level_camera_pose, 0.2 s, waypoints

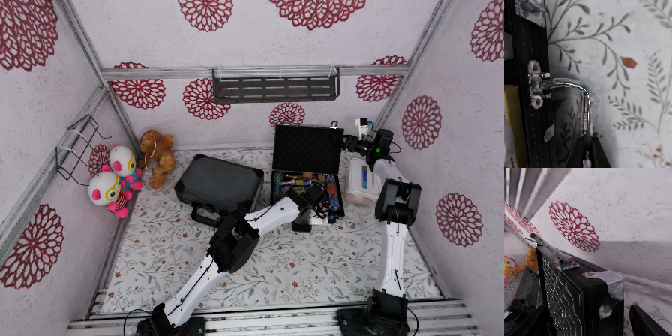R 380 714 780, -78 10 62, 55 58 60, 76. L 207 852 441, 28 93 22, -11 26 -96, 9. Camera 868, 0 76 65, 100 0 0
R595679445422510562555558560076 L552713360528593522489526404009

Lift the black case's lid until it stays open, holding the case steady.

R596677445422509562556556561077 L552713361527593524488527405000
